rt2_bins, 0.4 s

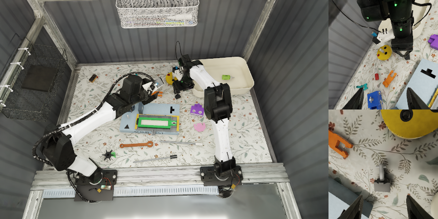R 464 -133 65, 14 24 -96, 45 -88 -16, 62. L 362 8 238, 70 -52 -49, -71 -47 -52, 56. Camera -182 -48 959, 50 1 -86, -3 -100 -3

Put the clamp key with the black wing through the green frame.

0 123 124 127 142 135 125 82 128 128 128 128 128 128 101
